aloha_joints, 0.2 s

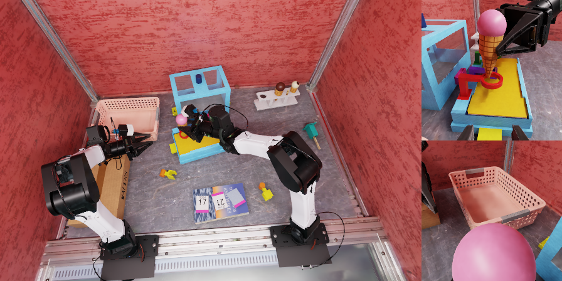R joints 38 114 71 26 -24 -9, 407 93 173, 46 85 -26, 89 -46 6, 38. L joints 16 102 53 -11 83 59, 359 233 151, 33 -94 -11, -94 -33 -1, 29. Camera -119 4 887, 53 -1 -85, -6 -100 -2
[0.285, 1.774, 0.926, -0.195, 1.446, 1.038, 0.33, 0.660, 1.990, 1.247, 0.458, -0.417, -0.155, 0.42]

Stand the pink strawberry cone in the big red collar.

[0.285, 1.774, 0.926, -0.195, 1.446, 1.038, 0.34, 0.661, 2.044, 1.201, 0.522, -0.417, -0.152, 0.36]
